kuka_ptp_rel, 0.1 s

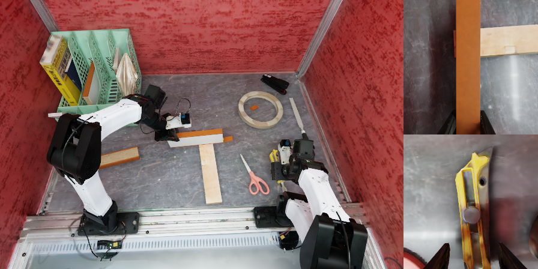R joints -14 48 17 -38 -6 -12, 169 -333 28, 37 0 -93, -2 -100 -1, 51. L joints -25 102 70 -43 29 60, 303 71 97, 0 -53 -85, -100 0 0, 22. Camera -164 -1 848, 53 -3 -85, -4 -100 1

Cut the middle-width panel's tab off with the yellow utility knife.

R: PTP_REL {A1 -0.14, A2 0.41, A3 -0.52, A4 0.95, A5 -0.13, A6 -0.17}
R: GRIP(50.2)
L: PTP_REL {A1 -0.02, A2 0.17, A3 -0.32, A4 0.56, A5 -0.01, A6 -0.02}
L: GRIP(0.0)
